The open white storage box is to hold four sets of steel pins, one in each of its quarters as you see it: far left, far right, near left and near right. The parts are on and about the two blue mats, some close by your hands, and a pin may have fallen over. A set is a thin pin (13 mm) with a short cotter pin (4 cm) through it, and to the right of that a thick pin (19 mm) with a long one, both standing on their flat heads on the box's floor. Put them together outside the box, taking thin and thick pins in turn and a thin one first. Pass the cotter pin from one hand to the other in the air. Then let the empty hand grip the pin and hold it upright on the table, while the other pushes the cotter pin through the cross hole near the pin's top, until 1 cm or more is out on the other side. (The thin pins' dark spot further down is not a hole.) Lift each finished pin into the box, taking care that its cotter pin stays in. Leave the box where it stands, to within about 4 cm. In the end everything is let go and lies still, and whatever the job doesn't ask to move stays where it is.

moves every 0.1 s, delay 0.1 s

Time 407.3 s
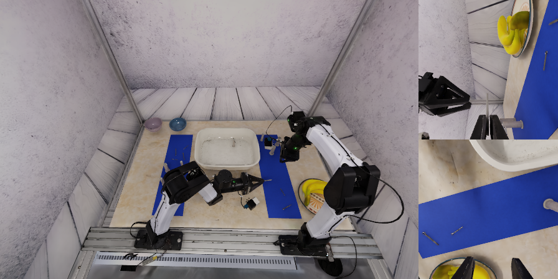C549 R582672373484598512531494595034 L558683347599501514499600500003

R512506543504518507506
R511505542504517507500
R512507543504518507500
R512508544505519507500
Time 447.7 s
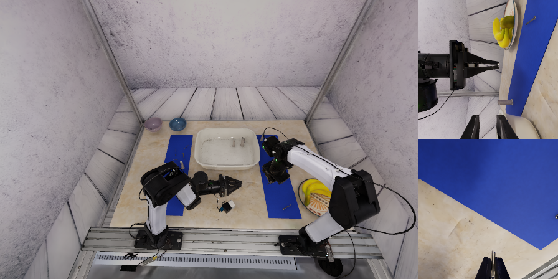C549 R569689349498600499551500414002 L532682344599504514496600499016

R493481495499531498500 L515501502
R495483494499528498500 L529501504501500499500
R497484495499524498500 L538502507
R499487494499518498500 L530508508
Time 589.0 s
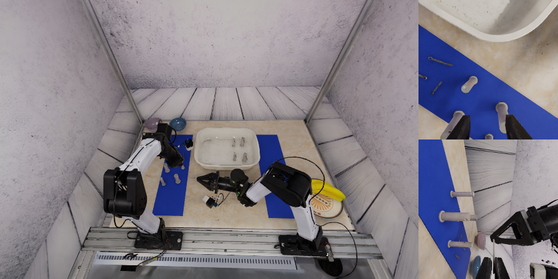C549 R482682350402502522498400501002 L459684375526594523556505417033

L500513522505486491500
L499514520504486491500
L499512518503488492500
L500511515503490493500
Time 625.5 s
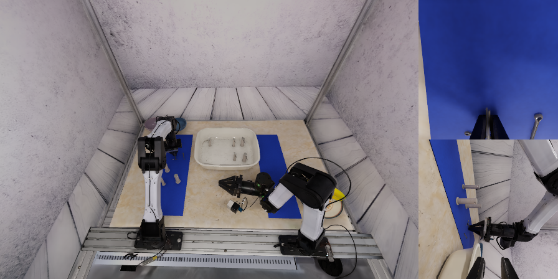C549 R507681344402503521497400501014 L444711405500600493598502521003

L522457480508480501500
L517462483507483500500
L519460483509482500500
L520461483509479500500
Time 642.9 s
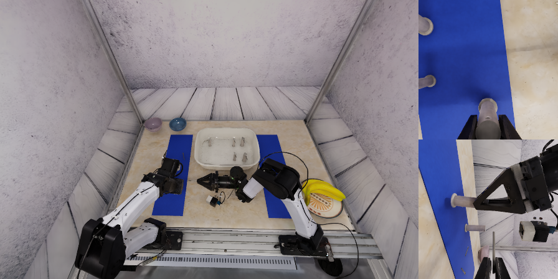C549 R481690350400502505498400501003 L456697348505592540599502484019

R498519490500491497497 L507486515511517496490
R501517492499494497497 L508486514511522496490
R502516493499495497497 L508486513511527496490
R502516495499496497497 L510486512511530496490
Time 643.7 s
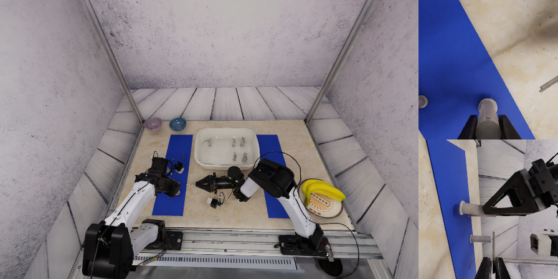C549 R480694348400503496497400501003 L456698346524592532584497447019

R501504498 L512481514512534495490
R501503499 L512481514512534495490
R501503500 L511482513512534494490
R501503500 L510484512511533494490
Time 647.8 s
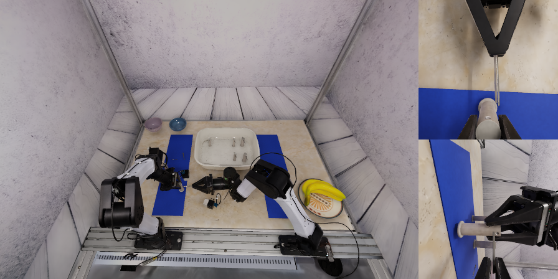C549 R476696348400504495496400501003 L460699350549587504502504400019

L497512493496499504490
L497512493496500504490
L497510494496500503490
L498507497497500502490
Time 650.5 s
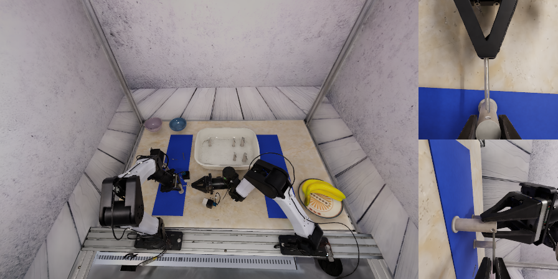C549 R474697349400504495496400501003 L459701349547588502503501400019

L499503498
L499503498
L499503498
L499503498
L499503498
L499503498
L499503498
L499504498
L499503498
L499504499498500502490
L500504499497500504490
L501504499497500506490
L501504499498501508490
L502504499498501511490
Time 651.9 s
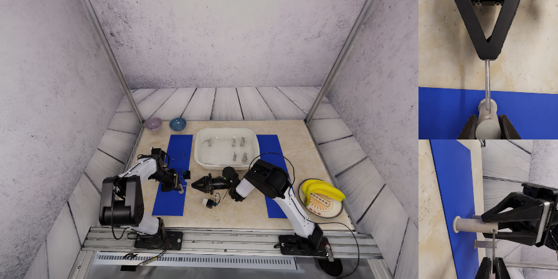C549 R474697349400504495496400501003 L460701349545590501503500400019

L503505499499500513490
L502505498499500510490
L500505498499500506490
L499505498499499503490
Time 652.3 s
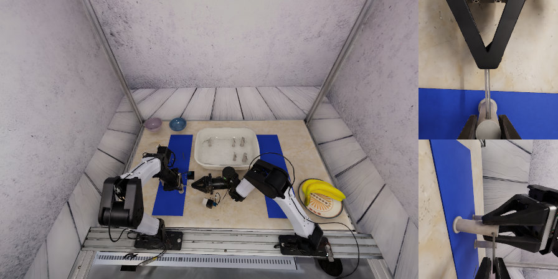C549 R474697349400504495496400501003 L461701349536593501503500400019

L499505499
L499505499
L499505499
L499505498
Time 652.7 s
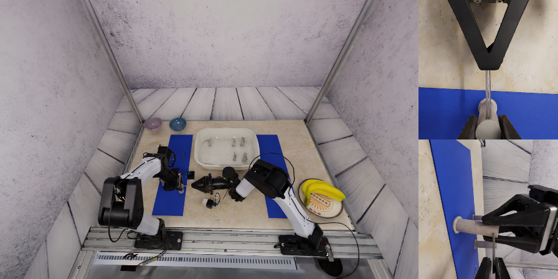C549 R474697349400504495496400501003 L461701349535594501504499400019

L499505498
L499505498
L499505498
L499505498
L499505498
L499505498
R498500500 L499505498
R495500500 L499505498
R492500499 L497505498500501498490
R490500499 L496505498500501494490
R488500499 L494505497501501489490
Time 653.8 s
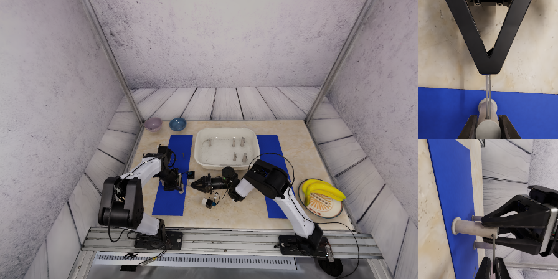C549 R474697349400504495496400501003 L461701349536593501504499400019

R486500498 L494504497501502486490
R484501498 L496504497502503489490
R485501499 L497504497502503493490
R489501499 L498503497502503496490
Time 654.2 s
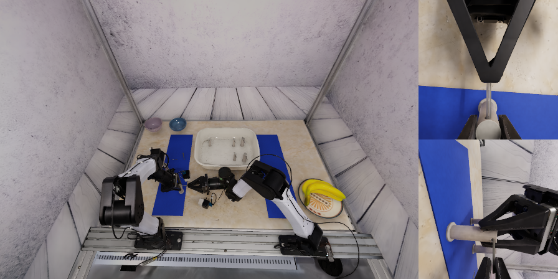C549 R469697349400504495496400501003 L459701349547588502505499400019

R491501499 L499503498501503498490
R491501499 L499503498
R490500499 L499503498
R492501499 L499503498
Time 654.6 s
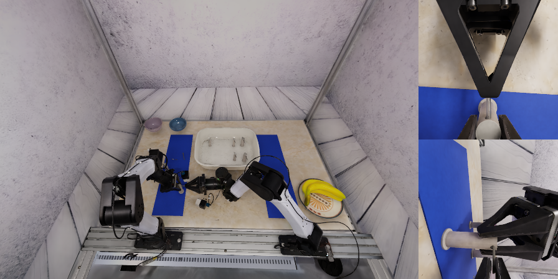C549 R466697348400504495496400501003 L459701349549587502504500400019

R493500500 L499503498
R492500500 L499503498
R493500500 L499503498
R495500500 L499503498
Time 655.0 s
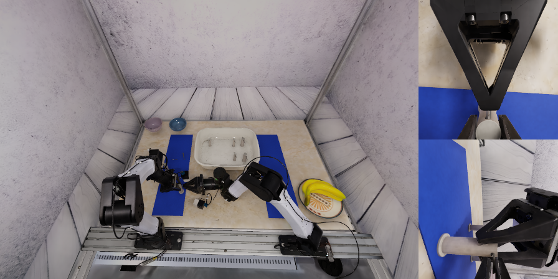C549 R464697348400505495495400501003 L459701349549587502504501400019

R498500500 L499503498
L499503498
L499503498
L499503498
L499503498
L499503498
L499503498
L499503498
L499503498
L499503498
L499503498
L499503498
R500500500500500500515 L499503498
R500500500500500500515 L499503498
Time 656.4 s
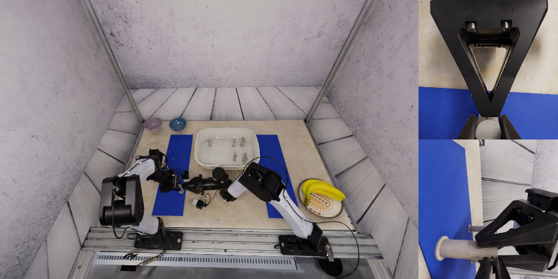C549 R463697348400505495495400501004 L459701349549587502504501400019

R500500500500500500512 L499503498
L499503498
L499503498
L499503498
R501500500500500500507 L499503498
R503500500500500500507 L499503498
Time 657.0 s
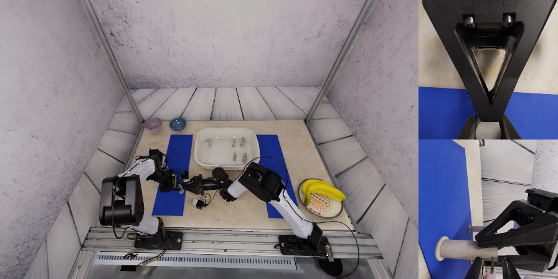C549 R463697348400505495495400501018 L459701349549587502504501400019

R505500501500500500508 L499503498
R508500500 L499503498
R511501501 L499503498
R514501500 L499503498
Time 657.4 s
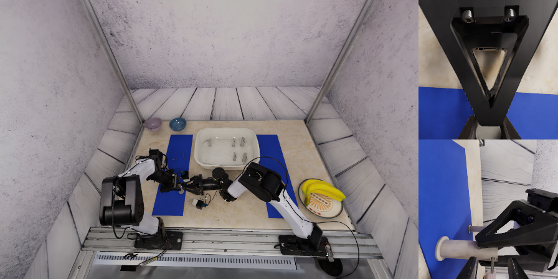C549 R463697348400505495495400501027 L459701349549587502504501400019

R516499500 L499503498
R519497501 L499503498
R525494501 L499503498
R529491500502499503500 L499503498
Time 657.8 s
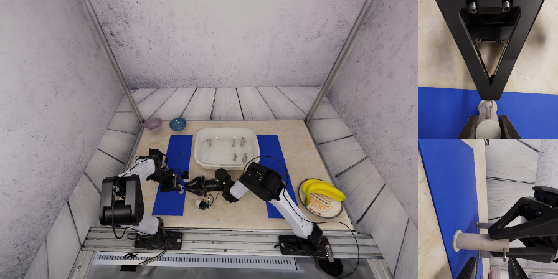C549 R466700348400507496493400503027 L459701348549587502504501400019

R536480498503501503492 L500498499
R542475495502504502492 L500492499
R540472494502505502495 L500488500
R536466495504506504494 L510478504500498496490
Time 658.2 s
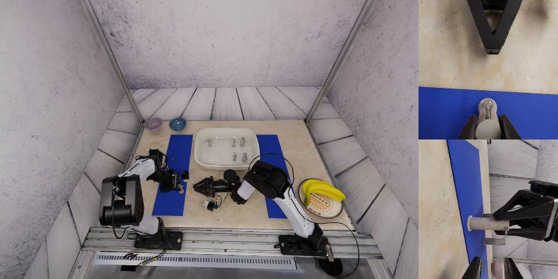C549 R478700347400508499492400505020 L459701348549587502504500400019

R535465497505507505494 L520468507500494493490
R538465498504508505500 L531459512502491489490
R539465499504509505500 L536453516504489486490
R538465500505509504500 L539449519505487484490
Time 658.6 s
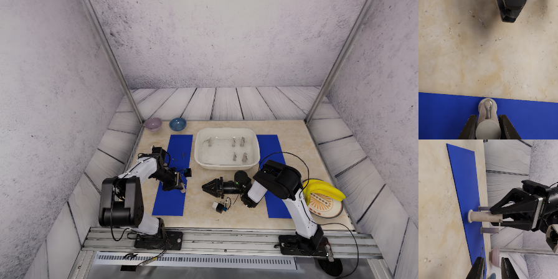C549 R489695345400508505492400505014 L463697349550587502508498400019

R538466499505509504500 L540448521505486483490
R527472500504507504500 L531457518505489486490
R528475499504507503500 L531457521506489486490
R531476499503507503500 L532455524507488486490
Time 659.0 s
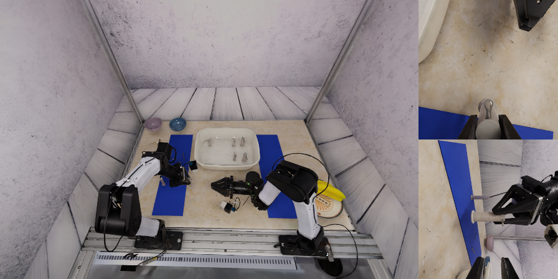C549 R499688344401506513494400504014 L472689351556583507518496402019

R538474497503508502500 L538449529509487485490
R528476499504506503500 L530453526509490486490
R516483499503504502500 L530452530510489486490
R507493499 L531452533510488486490
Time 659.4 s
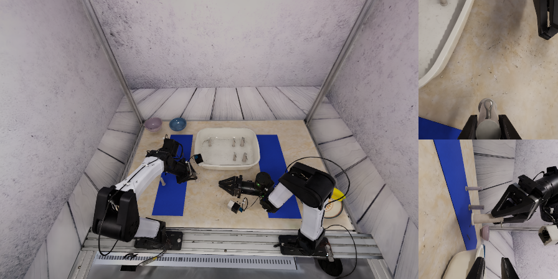C549 R508682344402504519496400502014 L480683355559579514529495404019

R506497499 L537448537511488486490
R505496499 L529453533512490489490
R505496499 L526456538512488490490
R504495499 L526460542511487491490
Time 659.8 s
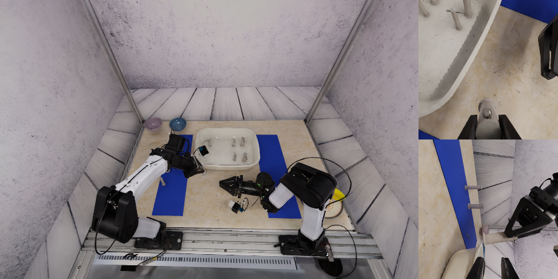C549 R508682344402504520496400503014 L489677361563575521538494408019

R503496500 L531458547511485492490
R502498501 L525459542512489492490
L523458546513487492490
L523460549513486493490
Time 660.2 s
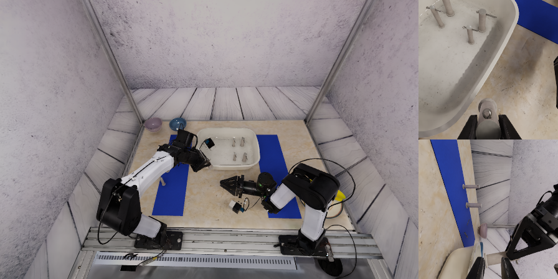C549 R509681343402503521497400502014 L496674367562574527547493412019

L527461556514485493490
L523462546514489493490
L519463549514487493490
L518465553514486494490
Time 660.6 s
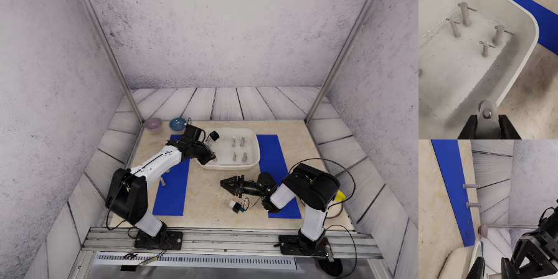C549 R509681344402504521497400502014 L502673378557574535558494419019

L522466561514485494490
L518466550514488494490
L514469550514488494490
L512471552514487494490
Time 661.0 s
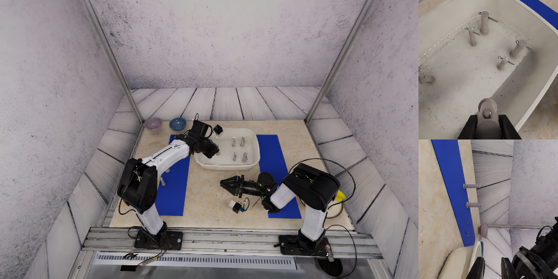C549 R509681344402504521497400502014 L506675388551575542567496426019

L515474560514485494490
L514472550514488494490
L512476548513488495490
L510478549513487495490
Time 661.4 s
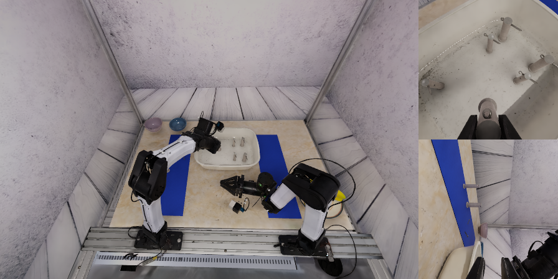C549 R509681344402504521497400502014 L508680398544576548576497435019

L511482557513485496490
L509490557510484498490
L506495554507483499490
L505492547506484499490
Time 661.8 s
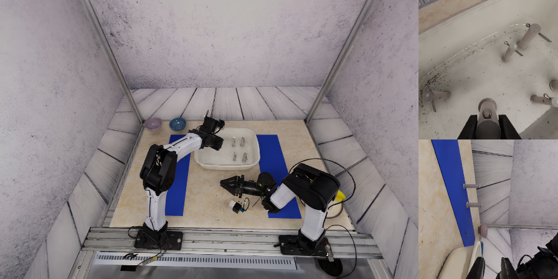C549 R509681344402504521497400502014 L509687409536578552583498445019

L502492538504484500490
L501492530502485501490
L501491526501487501490
L501489523501489501490
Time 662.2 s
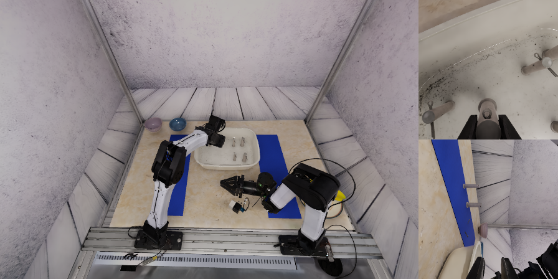C549 R509681344402504521497400502014 L510695417525582551590499457019

L500488519501491501490
L500486516501492501490
L501485515502493501490
L501485514502493501490
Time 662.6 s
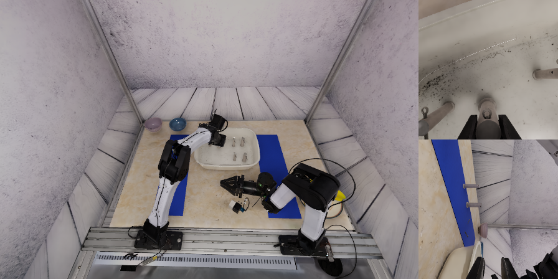C549 R509681344402504521497400502014 L509699419519587547593499464019

L501486514502493501490
L501486514502494501490
L501486514503494500490
L500483513504496500490
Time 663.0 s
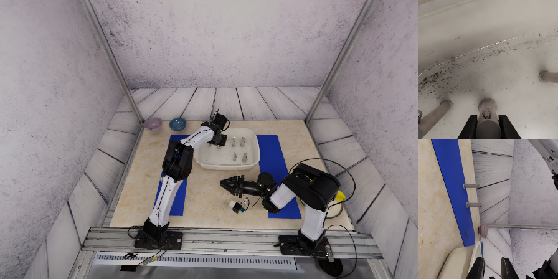C549 R509681344402504521497400502014 L510701420514589543595500469019

L500482512505497500490
L500483512506498500490
L501483512507498499490
L501483512507498499490
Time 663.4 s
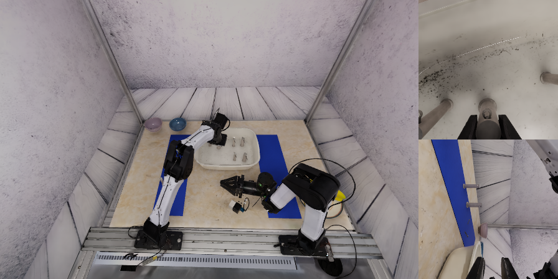C549 R509681344402504521497400502014 L510701420513590541596500470019

L501483513507498499490
L501483512507499499490
L502484511506499499490
L503486509505500498490
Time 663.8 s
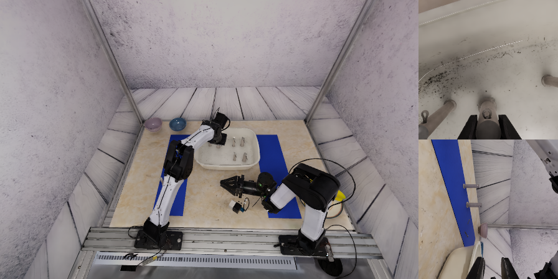C549 R509681344402504521497400502014 L509700421512589543596501472019

L503489507504500498490
L502493504
L501495502
L500496501
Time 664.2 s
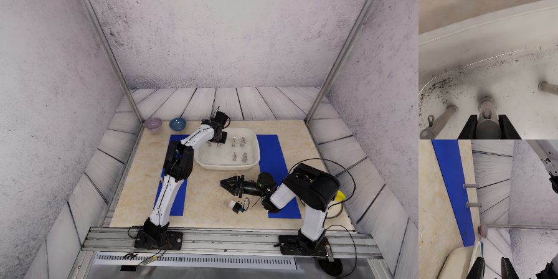C549 R509681344402504521497400502014 L510698423513588546596501472019

L500497500
L500497500
L500497500
L500497499
